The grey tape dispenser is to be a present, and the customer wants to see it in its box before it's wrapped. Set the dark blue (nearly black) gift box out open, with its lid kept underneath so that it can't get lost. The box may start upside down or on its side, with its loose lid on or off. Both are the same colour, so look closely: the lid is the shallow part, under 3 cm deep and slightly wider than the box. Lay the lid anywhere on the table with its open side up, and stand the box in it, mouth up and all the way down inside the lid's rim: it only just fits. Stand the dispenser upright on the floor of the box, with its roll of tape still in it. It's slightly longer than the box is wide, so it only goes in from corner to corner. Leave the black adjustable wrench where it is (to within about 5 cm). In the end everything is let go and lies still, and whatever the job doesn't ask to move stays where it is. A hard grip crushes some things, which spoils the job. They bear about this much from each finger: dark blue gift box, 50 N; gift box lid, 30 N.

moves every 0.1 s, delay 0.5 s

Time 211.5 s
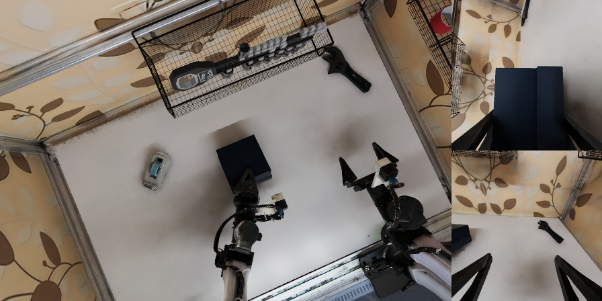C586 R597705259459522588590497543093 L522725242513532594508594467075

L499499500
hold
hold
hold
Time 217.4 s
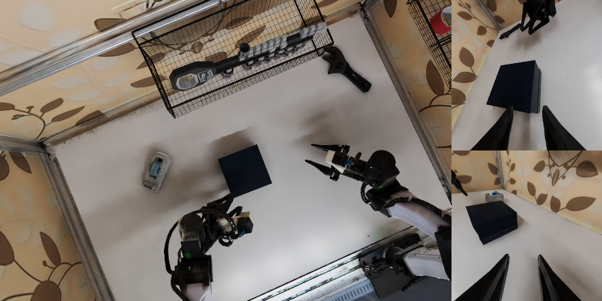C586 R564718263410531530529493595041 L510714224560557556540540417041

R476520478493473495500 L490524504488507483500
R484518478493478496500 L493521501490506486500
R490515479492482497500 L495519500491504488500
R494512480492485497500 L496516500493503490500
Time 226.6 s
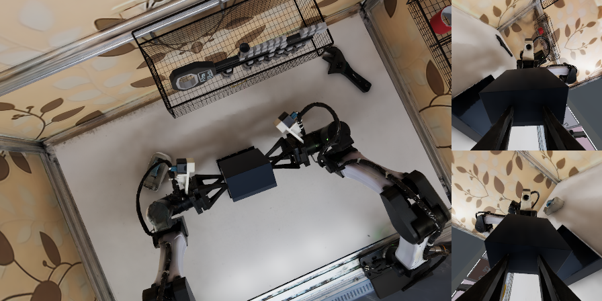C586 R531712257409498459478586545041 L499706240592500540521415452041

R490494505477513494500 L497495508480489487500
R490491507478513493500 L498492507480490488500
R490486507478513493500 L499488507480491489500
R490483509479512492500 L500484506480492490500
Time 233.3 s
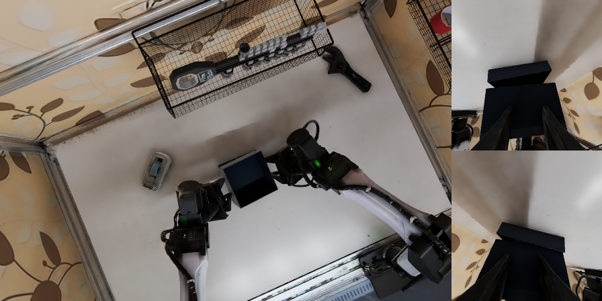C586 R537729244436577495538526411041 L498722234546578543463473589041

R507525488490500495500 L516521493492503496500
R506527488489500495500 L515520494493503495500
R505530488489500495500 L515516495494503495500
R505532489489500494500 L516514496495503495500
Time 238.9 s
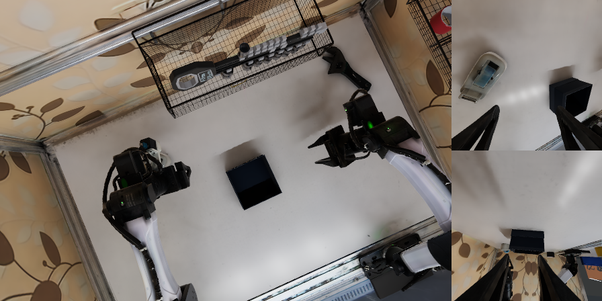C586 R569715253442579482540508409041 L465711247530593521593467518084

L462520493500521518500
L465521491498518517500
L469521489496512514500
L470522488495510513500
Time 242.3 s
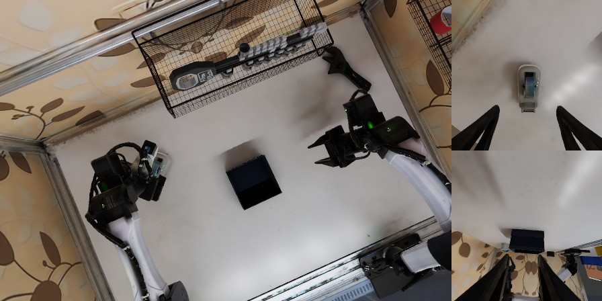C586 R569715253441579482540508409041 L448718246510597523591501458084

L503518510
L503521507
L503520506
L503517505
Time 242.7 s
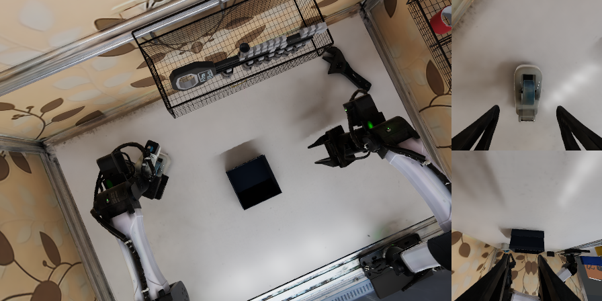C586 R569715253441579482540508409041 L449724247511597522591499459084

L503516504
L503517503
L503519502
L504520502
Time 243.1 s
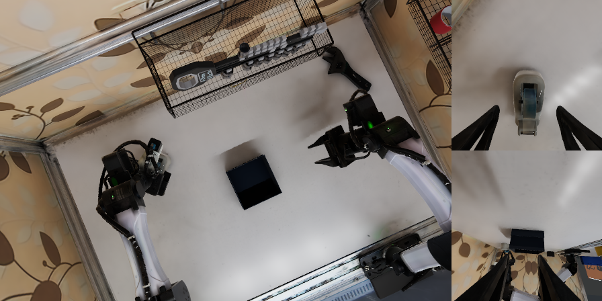C586 R569715253441579482540508409041 L449728249510597524591501459084

L504518501
L503515501
L503512500
L502511500
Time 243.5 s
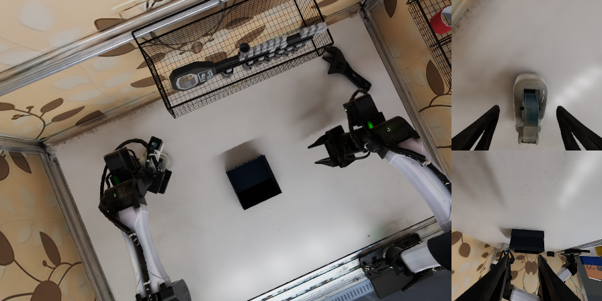C586 R569715253441579482540508409041 L449730250509596525591502459084

L503510499
L503510499
L503509499
L501506499
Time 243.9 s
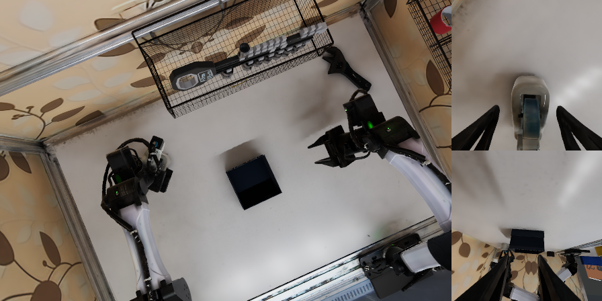C586 R568715253441579482540508409041 L450732251510596525591501459084

L500503500
hold
hold
hold
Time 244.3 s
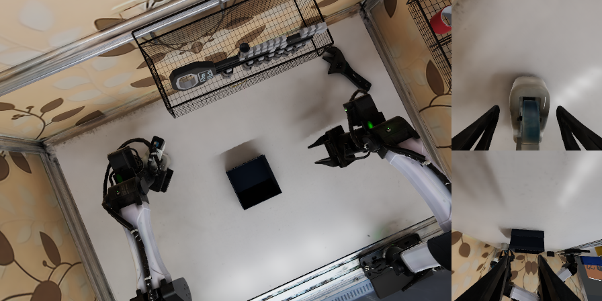C586 R568715253441579482540508409041 L450734251510596525591501459084

hold
L499499500500500500460
L499499500500500500460
L499499500500500500474
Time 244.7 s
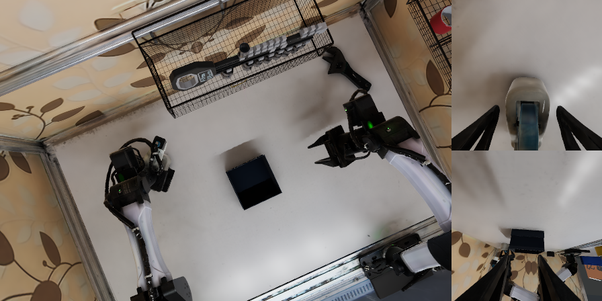C586 R568715253441579482540508409041 L450735251510597524591501459084

L500499500500500499488
L500499500500500499489
L500499500500500500488
hold
hold
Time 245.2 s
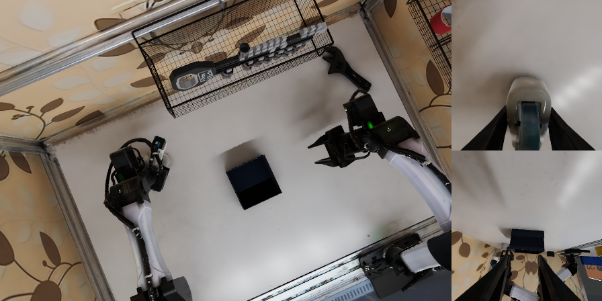C586 R568715253441579482540508409041 L450735251510597524591501459053

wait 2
L502490498
L505480496
L509466493501500499490
L513452490
L524439487503500499490
L534427484504500499490
L528430491508501501490
L529433495511500501490
L529443494511499501490
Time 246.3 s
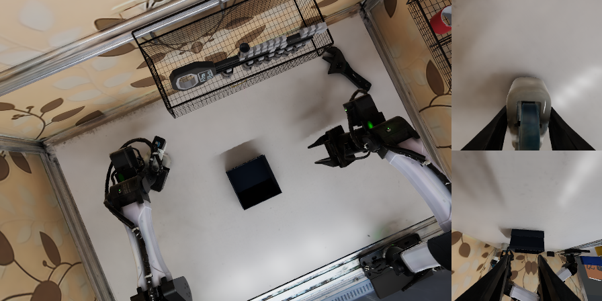C586 R568715253441579482540508409041 L450735250510597523591501459053

L533451490510499500490
L537451492511499500490
L540449496514499501490
L540447498515499501490
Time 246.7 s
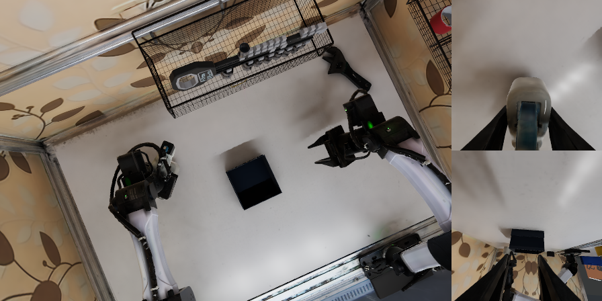C586 R568715253441579482540508409041 L459726245512597519591497458053

L526453502515498501490
L526458503515497501490
L530463503514497501490
L537464501514497500490
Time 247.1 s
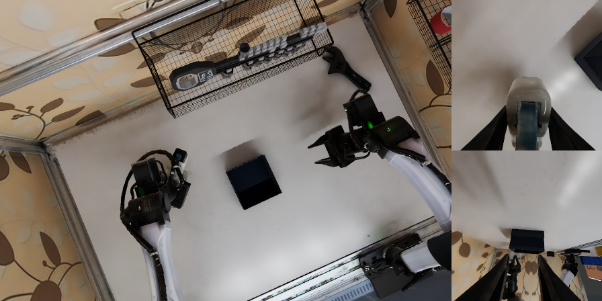C586 R568715253441579482540508409041 L470720239514597518591495458053

L544464505515498500490
L546464509516498499490
L544467511517497499490
L528469512516496499490
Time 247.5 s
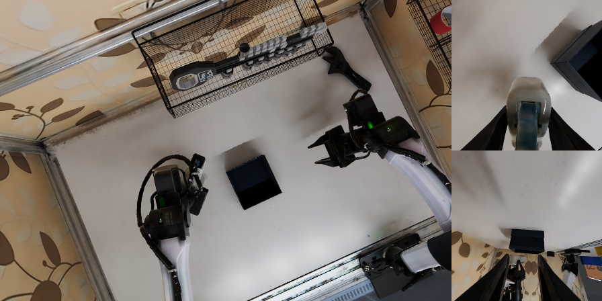C586 R568715253441579482540508409041 L481714237514597522591496458053

L527470512516496499490
L531469513516496499490
L535469514517496499490
L532468513517498498490
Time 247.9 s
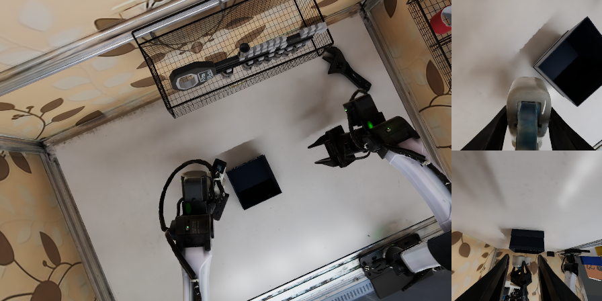C586 R568715253441579482540508409041 L495713234515596524590496458053

L529467513517498498490
L522466514516497498490
L518465515516496498490
L516465515516497498490
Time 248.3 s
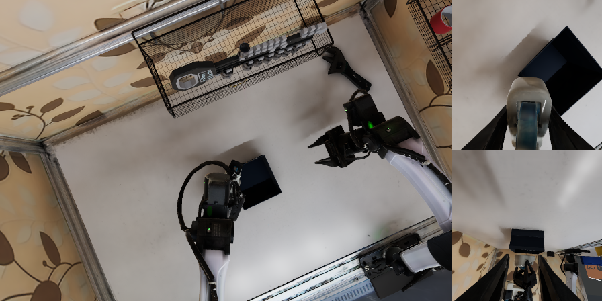C586 R568715253441579482540508409041 L505714234514595526591497459053

L516466514516498497490
L514467513515498497490
L512467513515498497490
L513468513514498497490
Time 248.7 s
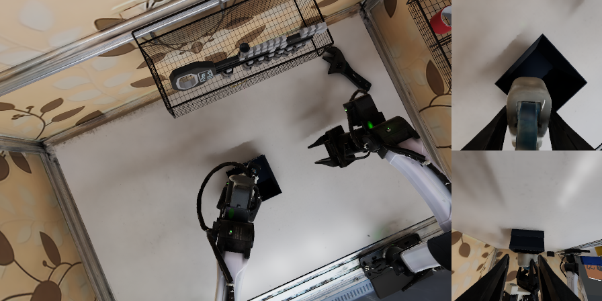C586 R568715253441579482540508409041 L515715234515595528591498459053

L514468513514499497490
L515468513514499497490
L511469513514500497490
L507468514514499497490
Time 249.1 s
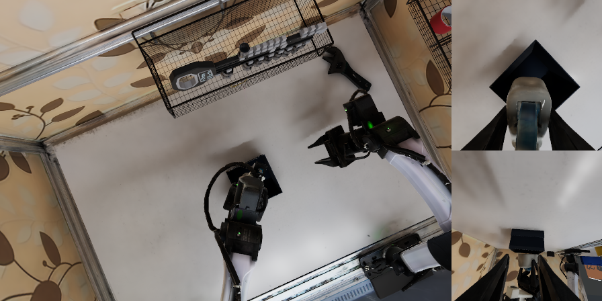C586 R568715253441579482540508409041 L519715234514594530592499460053

L505469514514499497490
L504469513513499497490
L504469513513500497490
L504469513513500497490
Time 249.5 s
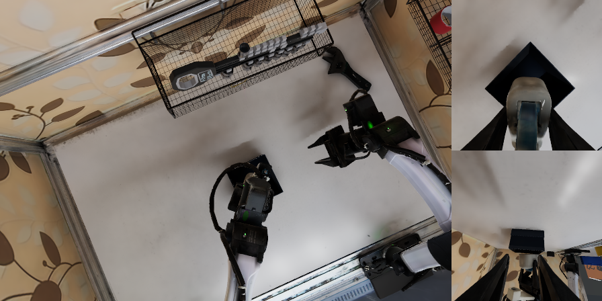C586 R568715253441579482540508409041 L522715234514594531592500461053

L503470512513500498490
L503473510511500498490
L502482508508500499490
L501493505504500499490
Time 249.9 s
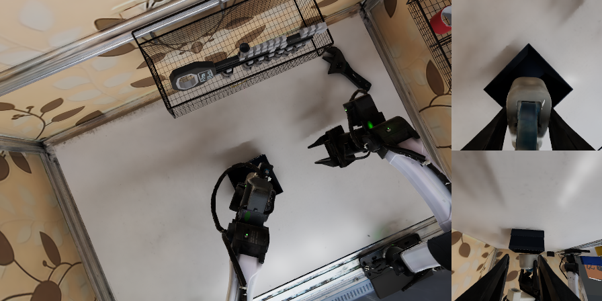C586 R568715253441579482540508409041 L523714234514594532592499461053

L500502503
L500504500
L499504500
L499504500
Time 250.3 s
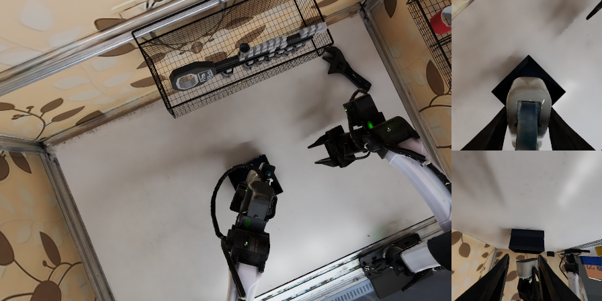C586 R568715253441579482540508409041 L523707237516590541592501461053

L500504500
L500503500
L500503500
L500503500
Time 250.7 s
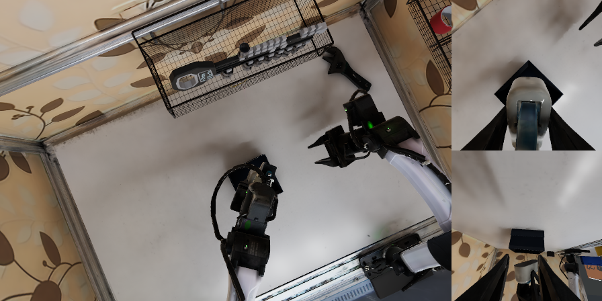C586 R568715253441579482540508409041 L524706237516589543592502461053

L500503500
L500503500
L500503500
L500502500
L500503500
L500502500
L500502501
L500502501
L502504504
L504505508
L506506513
L507503516501499500490
L508497518503499500490
L508492516504499499490
L507492514504499499490
L506495512503500499490
L505495510503500500490
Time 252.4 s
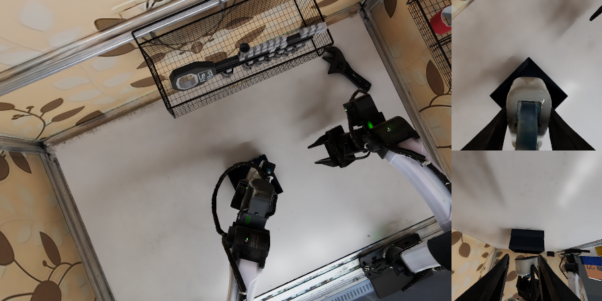C586 R568715253441579482540508409041 L524711238515590540592501461053

L505498509
L505501508
L505502508
L505502508
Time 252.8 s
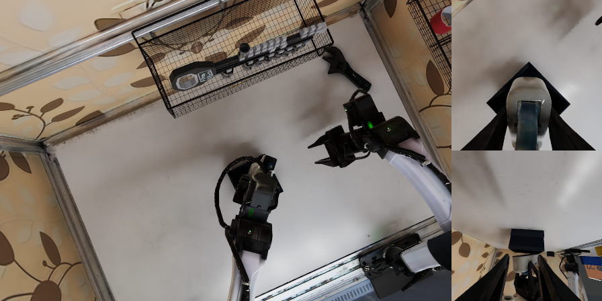C586 R568715253441579481540508409041 L525712241515590540593501463053

L504502508
L504502507
L504502506
L504501505
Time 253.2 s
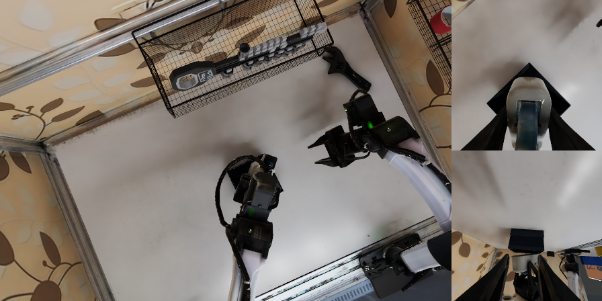C586 R568715253441579481540508409041 L525713242515590541593502463053

L504500504
L503498501
L502496501
L501495501
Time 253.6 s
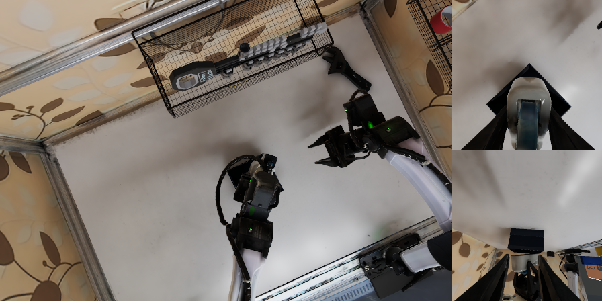C586 R568715253441579481540508409041 L525713243515590542593502463053

L500496501
L500496501
L500496501
L500496501
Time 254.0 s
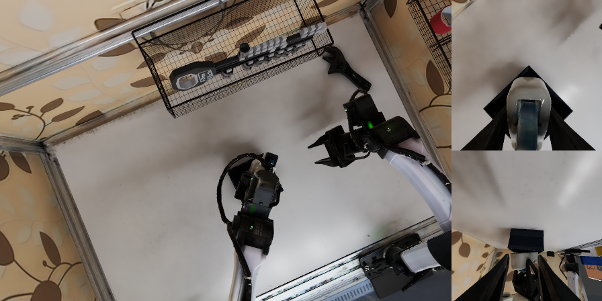C586 R568715253441579481540508409041 L526714244515589542593502463053

L500496501
L500496501
L500496501
L500497500
L500498499
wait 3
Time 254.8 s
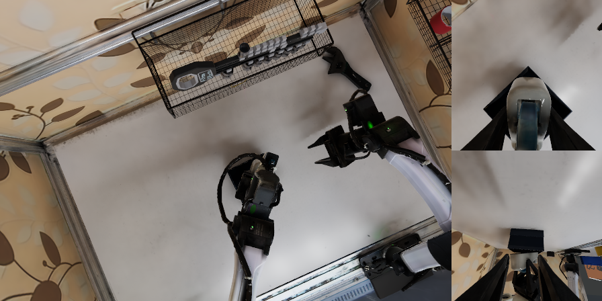C586 R568715253441579481540508409041 L526714244515589542593502462053

hold
L499500496
L498500493501500499490
L497501491
L497501488502500499490
L497498490503501499490
L498498493505501498490
L498500495504500498490
L499501496503500499490
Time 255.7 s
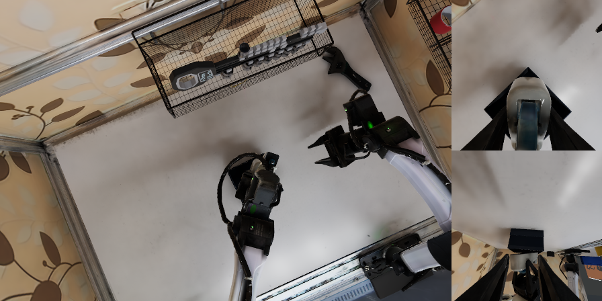C586 R568715253441579481540508409041 L527714244515589543593502462053

L499505496
L498507496
L498508496
L499508496
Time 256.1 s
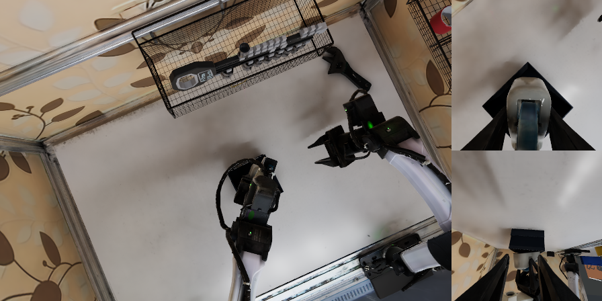C586 R568715253441579481540508409041 L526715241516589544593502462053

L498509496
L498509496
L499510496
L499511497499500500490
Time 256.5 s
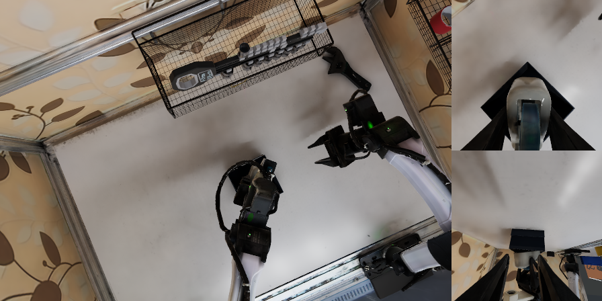C586 R568715253441579481540508409041 L526716240516588545593502463053

L499510497
L499512498497500501490
L499515498495500501490
L499516499494500502490
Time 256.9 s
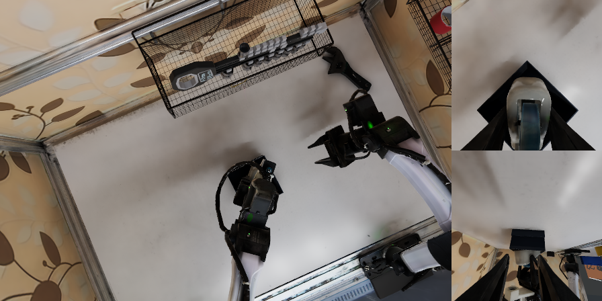C586 R568715253441579481540508409041 L525718240516588545593502463053

L499519499492500502490
L499521499491500503490
L499520498492500503490
L499520496491500503490
L499520496491500503490
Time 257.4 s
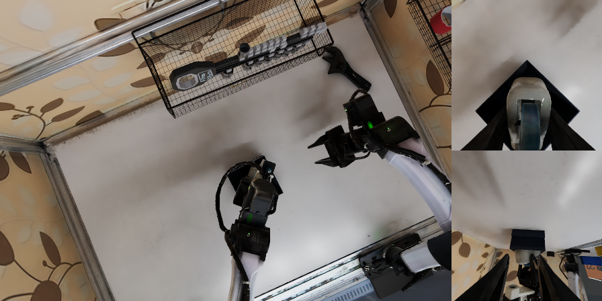C586 R568715253441579481540508409041 L525719240516588544593502463053

L499520496491500503490
L499521495491500503490
L498522494490500504490
L498521494490500504490
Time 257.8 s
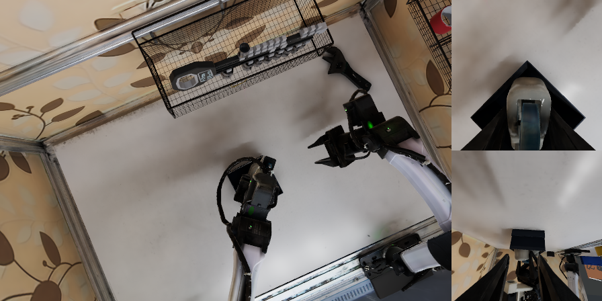C586 R568715253441579481540508409041 L526721241515590540593502462053

L498522494491500503490
L498522492492500503490
L497522491493500503490
L498523492493500503490
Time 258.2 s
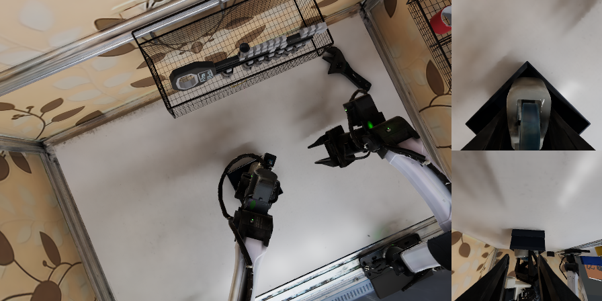C586 R568715253441579481540508409041 L526724242513592536593501462053

L498523493493500502490
L498522494493500502490
L498522494493500502490
L497521494494500502490
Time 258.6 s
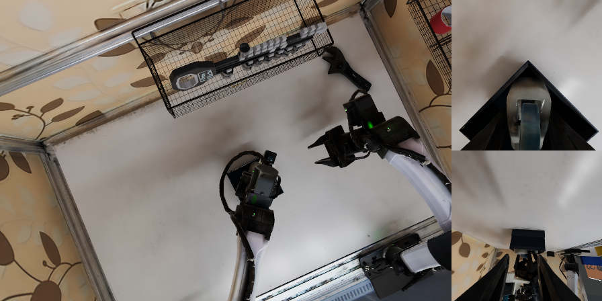C586 R568715253441579481540508409041 L526726242512594533593501462053

L497521494494500502490
L497519493494500502490
L497517493494500502490
L497515494495500502490
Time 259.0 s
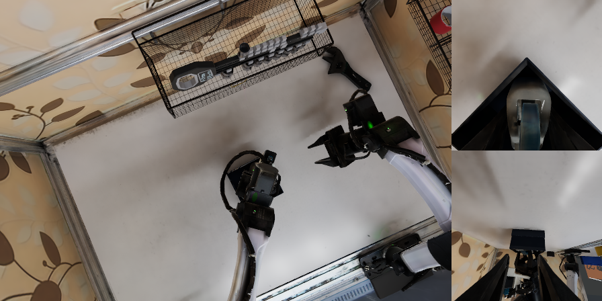C586 R568715253441579481540508409041 L527729242511595531592501462053

L497513494495500502490
L497513493495500502490
L497514493495500502490
L497513492495500502490
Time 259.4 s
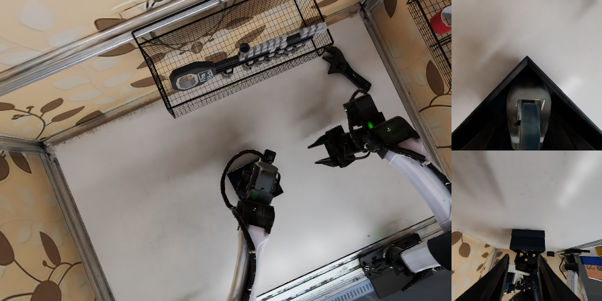C586 R568715253441579481540508409041 L527731242511595529592501462053

L497510493496500502490
L498507494497500501490
L498506494497500501490
L498506494497500501490
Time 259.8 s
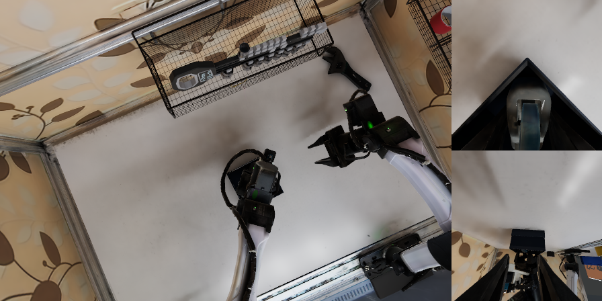C586 R568715253441579481540508409041 L527731243511595529592501462053

L498506494497500501490
L498506495
L498506495
L498506495
L498505495
L498505495
L498505495
L498505495
L499505495
L499505495
L499505496
L499505496
L499504496
L499504496
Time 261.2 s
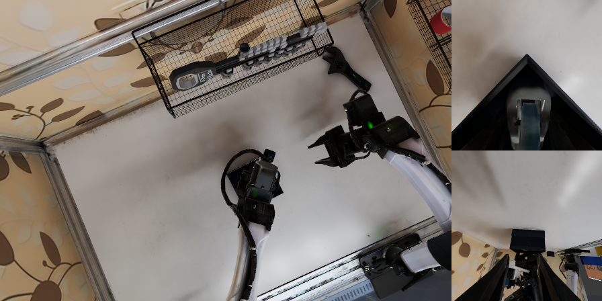C586 R568715253441579481540508409041 L526733242510596527592501462053

L499504497499500500514
L499504497499500500513
L499504497499500500511
L501502499
L501502499
L501502499
L501502499
L500502499
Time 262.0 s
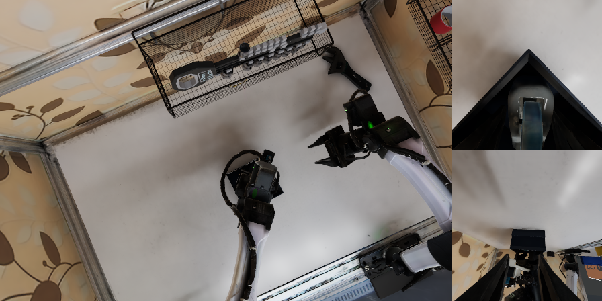C586 R568715253441579481540508409041 L526734241509596526593501462064

L500496498
L499491496
L498479492
L497468489
L494455481
L493443475
L491438468504500499500
L490438465506500498500
L492449472507500497500
L494461479507501497500
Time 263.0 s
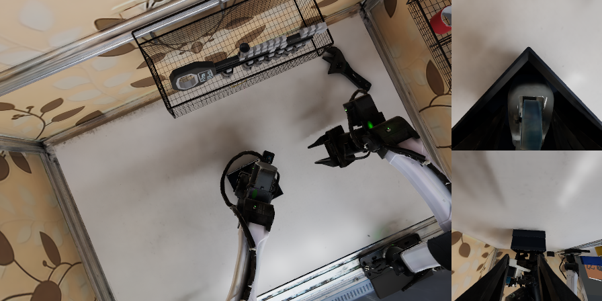C586 R568715253441579481540508409041 L525733239508597523593501462065

L497471488507501497500
L499474495508501497500
L501472501510500496500
L502470505511500496500
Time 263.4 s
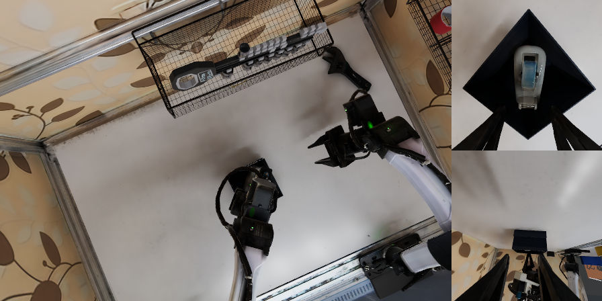C586 R568715253441579481540508409041 L521722226507598519593501462065

L502470506511500496500
L502471506511500496500
L502472505511500496500
L502472506511500496500
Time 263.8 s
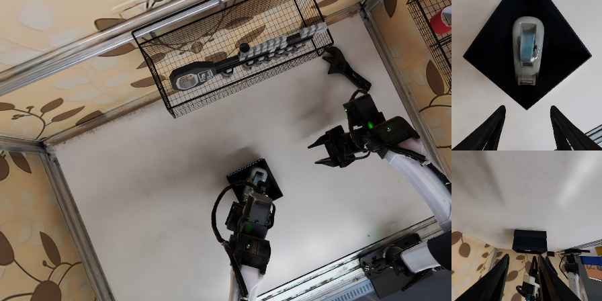C586 R568715253441579481540508409041 L519720218506599516592501462065

L503473510511500496500
L503474513511500496500
L504475513511500496500
L504475513511500496500
